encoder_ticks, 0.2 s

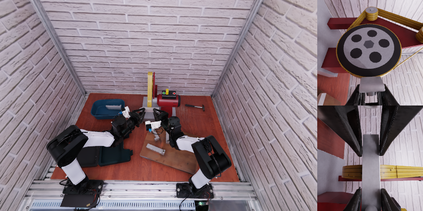R joints 28 91 35 54 -10 -89, 390 -70 210, 80 61 -3, 5 0 100, 27. L joints -38 100 43 57 -3 -89, 389 4 209, 81 -58 0, 0 0 100, 27. Camera -132 -80 887, 65 -1 -76, 2 -100 3
2362,3079,2451,2665,1937,1041,27,1611,3184,2540,2694,2015,1039,27

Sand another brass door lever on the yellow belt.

2356,3078,2453,2665,1932,1037,0,1611,3184,2540,2694,2015,1039,25
